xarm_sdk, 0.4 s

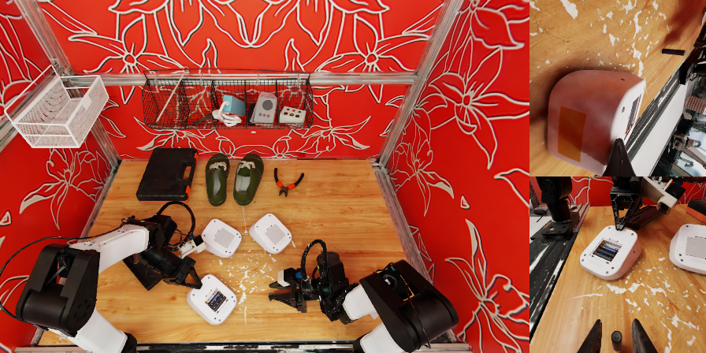R 172 -73 66, 6 95 -30, 100 -7 0, 25. L 192 146 67, -27 -66 -70, -25 -65 71, 0. Camera -110 -45 873, 67 0 -75, 0 -100 0
right.set_servo_cartesian([172.3, -72.5, 66.3, -179.4, -72.5, 85.6])
right.set_gripper_position(226)
left.set_servo_cartesian([191.6, 146.0, 67.2, 134.5, 0.5, -21.7])
left.set_gripper_position(0)

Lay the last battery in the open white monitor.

right.set_servo_cartesian([172.5, -73.4, 56.2, -179.5, -72.5, 85.7])
right.set_gripper_position(236)
left.set_servo_cartesian([189.7, 151.7, 57.5, 136.9, 1.5, -22.3])
